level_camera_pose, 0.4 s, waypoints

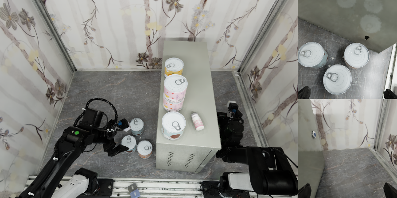R 353 762 465, 14 8 99, 99 3 -15, 94. L -132 750 297, 65 74 18, 31 -4 -95, 93. Camera 926, -2 83 56, 100 2 0
R588691366514508599599503485094 L467688324565574518531496405093

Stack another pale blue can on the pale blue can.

R588691366514508599599503486094 L458708328580555524530498405094
